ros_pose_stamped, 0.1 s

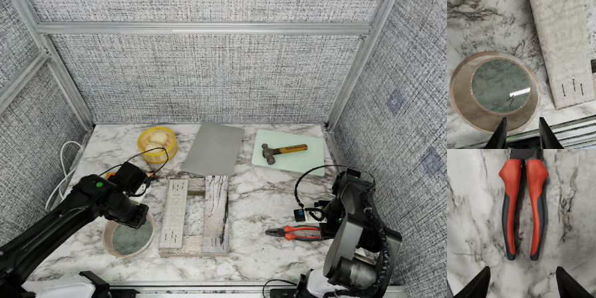R 207 -386 64, -1 10 -99, 100 -2 -1, 71. L 203 202 136, 17 -5 -98, -30 -95 0, 30. Camera -131 -64 872, 64 0 -77, 0 -100 0
right_pose: {position: {x: 0.2069, y: -0.3864, z: 0.0639}, orientation: {x: -0.715, y: -0.697, z: -0.032, w: 0.039}}
right_gripper: {position: 0.0707}
left_pose: {position: {x: 0.2033, y: 0.2018, z: 0.1361}, orientation: {x: 0.984, y: -0.152, z: 0.089, w: 0.012}}
left_gripper: {position: 0.0303}

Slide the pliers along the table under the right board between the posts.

right_pose: {position: {x: 0.2078, y: -0.3899, z: 0.0562}, orientation: {x: -0.717, y: -0.695, z: -0.030, w: 0.032}}
right_gripper: {position: 0.0696}
left_pose: {position: {x: 0.2035, y: 0.2021, z: 0.1360}, orientation: {x: 0.985, y: -0.151, z: 0.088, w: 0.012}}
left_gripper: {position: 0.0298}
